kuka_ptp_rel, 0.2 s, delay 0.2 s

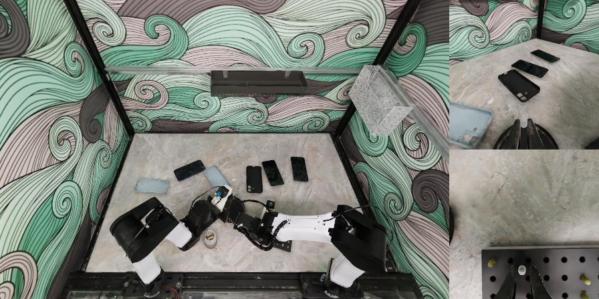R joints 63 97 49 -38 25 82, 189 -90 30, 42 -14 -90, -32 -95 -1, 15. L joints -43 98 18 67 0 0, 287 32 115, 71 -67 -21, -68 -73 -1, 10. Camera -135 62 908, 64 0 -77, 0 -100 0

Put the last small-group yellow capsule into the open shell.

R: PTP_REL {A1 -0.56, A2 1.36, A3 3.12, A4 -1.90, A5 -0.24, A6 -0.57}
R: GRIP(15.6)
L: GRIP(6.5)
